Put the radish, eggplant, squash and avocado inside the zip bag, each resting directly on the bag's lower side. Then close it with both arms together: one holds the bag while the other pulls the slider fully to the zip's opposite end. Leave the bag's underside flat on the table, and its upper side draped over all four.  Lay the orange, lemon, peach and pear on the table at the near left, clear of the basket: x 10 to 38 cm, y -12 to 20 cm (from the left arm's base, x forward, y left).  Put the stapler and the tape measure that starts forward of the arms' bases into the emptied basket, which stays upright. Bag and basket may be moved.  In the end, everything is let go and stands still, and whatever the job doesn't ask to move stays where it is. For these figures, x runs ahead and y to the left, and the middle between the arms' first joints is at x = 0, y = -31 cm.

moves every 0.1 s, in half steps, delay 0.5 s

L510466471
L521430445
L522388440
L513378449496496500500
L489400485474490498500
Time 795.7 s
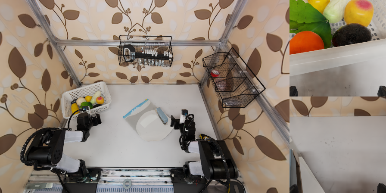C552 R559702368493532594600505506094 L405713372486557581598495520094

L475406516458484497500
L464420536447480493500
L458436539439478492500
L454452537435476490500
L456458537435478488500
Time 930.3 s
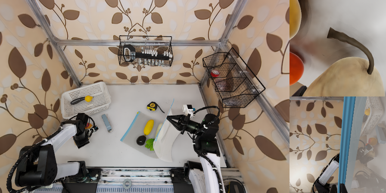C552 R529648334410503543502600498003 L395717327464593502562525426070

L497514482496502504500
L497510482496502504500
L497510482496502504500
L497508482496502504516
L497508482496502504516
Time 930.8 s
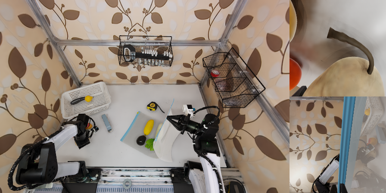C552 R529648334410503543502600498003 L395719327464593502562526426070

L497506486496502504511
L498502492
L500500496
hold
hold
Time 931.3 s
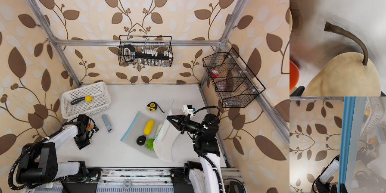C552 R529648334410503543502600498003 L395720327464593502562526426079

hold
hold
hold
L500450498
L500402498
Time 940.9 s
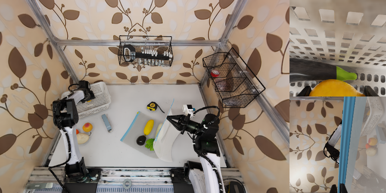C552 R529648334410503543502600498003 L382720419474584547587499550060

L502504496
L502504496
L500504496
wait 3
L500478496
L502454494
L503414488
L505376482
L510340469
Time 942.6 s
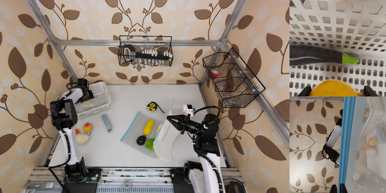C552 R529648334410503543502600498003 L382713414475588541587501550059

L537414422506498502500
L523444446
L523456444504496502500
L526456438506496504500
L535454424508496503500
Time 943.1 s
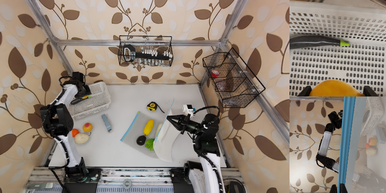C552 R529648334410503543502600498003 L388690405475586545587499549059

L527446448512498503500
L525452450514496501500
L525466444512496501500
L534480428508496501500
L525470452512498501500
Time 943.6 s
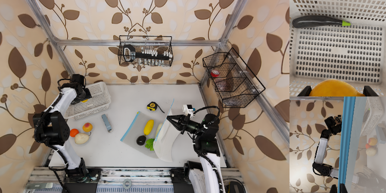C552 R529648334410503543502600498003 L394686391476588541587501549059

L523474456514496503500
L523486450512494503500
L532498436510496501500
L523486458512496501500
L518490463514494501500
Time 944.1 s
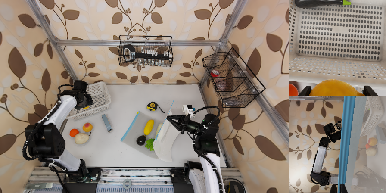C552 R529648334410503543502600498003 L402685376476588542588501548059

L520500461514494501500
L527516444512496501500
L520502465514496501500
L518504471516494501500
L518510471516492501500
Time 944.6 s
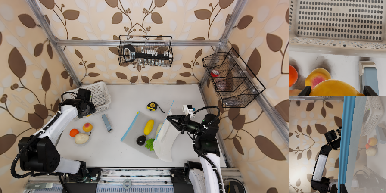C552 R529648334410503543502600498003 L407688365476588541587501548059

L525526456514494501500
L516512471514494499500
L516512475514492499500
L518516473516492499500
L527530458512494499500
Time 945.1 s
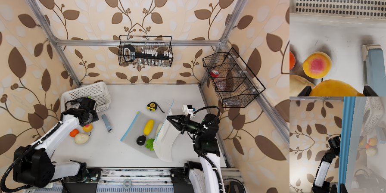C552 R529648334410503543502600498003 L413696353475588541588502548059

L516516473512494499500
L511522485514492499500
L507530492514490499500
L509540487512492499500
L508520500512494499500
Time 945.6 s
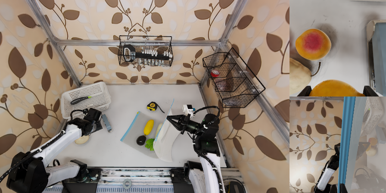C552 R529648334410503543502600498003 L418704344475588541588502548059

L505514514514494499500
L501514520514494499500
L501520516510496499500
L501516514510498499500
L503510518512498499500
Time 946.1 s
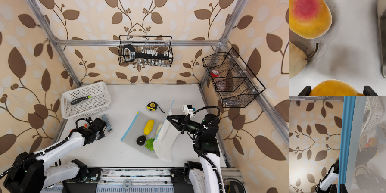C552 R529648334410503543502600498003 L420713336475588541588503548059

L503502518510498499500
L501500516510498501500
L501500516510498501500
L499504512508498501500
L499502510506498502500
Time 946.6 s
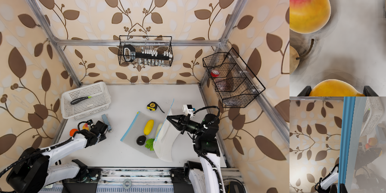C552 R529648334410503543502600498003 L420719336474587542587502550059

L501498512506498502500
L501498512506498502500
L501498510506498502500
L501498510506498500500
L501498510506498500500
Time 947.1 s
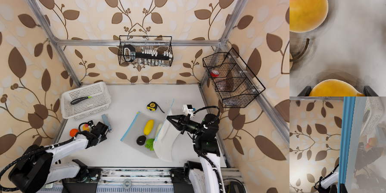C552 R529648334410503543502600498003 L421722337475587543587501550059

L500498508506498500500
L500498508506498500516
L500498508506498500516
L500496506504498500510
L500492508
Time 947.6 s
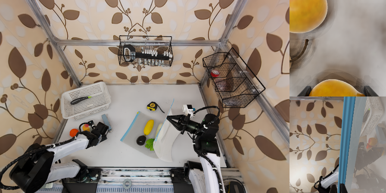C552 R529648334410503543502600498003 L421722337474586543587501550059

L498492506
L498492504
L500494504
L500494504
L500494504
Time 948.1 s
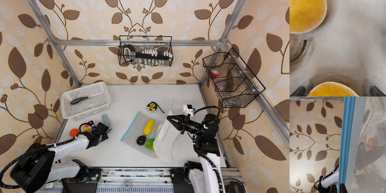C552 R529648334410503543502600498003 L421723338474586545586500550074

L502494504
L502494504
L502496502
hold
hold
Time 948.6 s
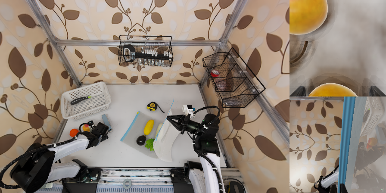C552 R529648334410503543502600498003 L420723338474585545586500551074

hold
hold
hold
L500452500
L500406500
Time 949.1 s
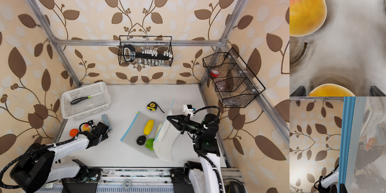C552 R529648334410503543502600498003 L421722338474585545586500551074

L487376513498508504495
L469382514491516513495
L445422515478528527492
L433448524472540534492
L436458536472550534492
L443458548472556534492
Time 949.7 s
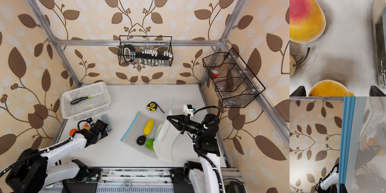C552 R529648334410503543502600498003 L422712341475584549586496550074

L451454557476560532492
L454452563478562529492
L454460563480560527492
L454466565482558527494
L469480552485550521500
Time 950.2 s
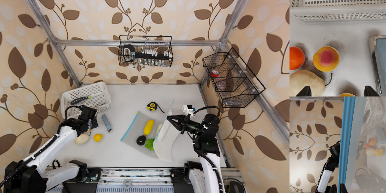C552 R529648334410503543502600498003 L408692349468582548591513538059

L469484556487548519500
L464480564491548519500
L466480564495542516500
L462482570497542516500
L461486575497546518500
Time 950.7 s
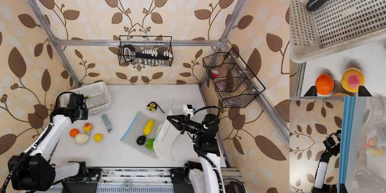C552 R529648334410503543502600498003 L398683359466581547594532513047

L462488570499540516500
L459492575499542518500
L455494581499546520500
L461494575501540516500
L457502577501542518500
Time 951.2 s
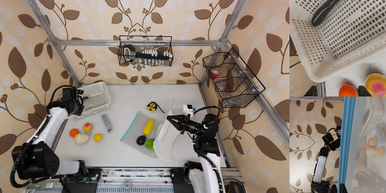C552 R529648334410503543502600498003 L389681367466582547590543489047

L455506579499546520500
L462504572503540516500
L460514573503540518500
L460522573501544520500
L466518568505538518500
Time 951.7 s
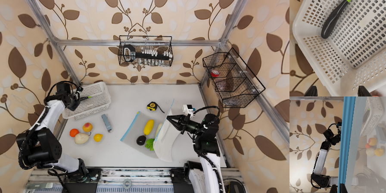C552 R529648334410503543502600498003 L378681378466581547579552468047

L464528566503538518500
L470530562505538518500
L468532564505538518500
L477520552507530512500
L481512547509528511500
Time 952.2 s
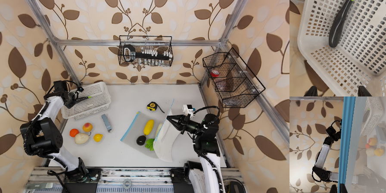C552 R529648334410503543502600498003 L371686387467581549566557451047

L483506547511524509500
L483508547511524509500
L483514543510520507500
L486512539508518505500
L486508537510518503500
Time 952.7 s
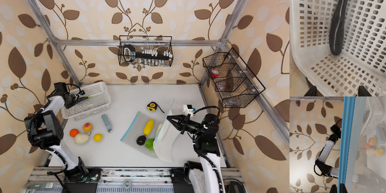C552 R529648334410503543502600498003 L365695392468581549551559437047

L488508535510516503500
L488508533510516503500
L490506533510516503500
L492504531510514501500
L494502526510510499500
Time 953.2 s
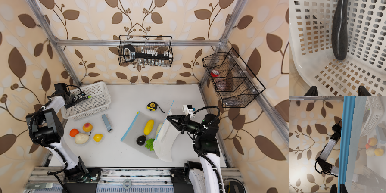C552 R529648334410503543502600498003 L363698396468579552542561433047

L496498524510508497500
L498496524510508497500
L498496524510508497500
L497498522510508497500
L497500518508506498500
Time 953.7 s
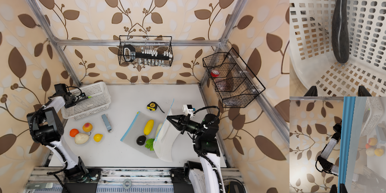C552 R529648334410503543502600498003 L362700397468579553537562431047

L499498514506504498500
L501496510
L502496506
hold
hold
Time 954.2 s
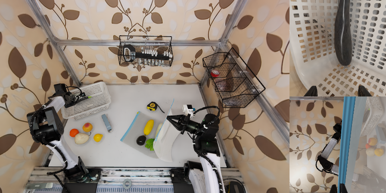C552 R529648334410503543502600498003 L361700399469578555536563431047

hold
hold
L499528512
L498554526
L498558528
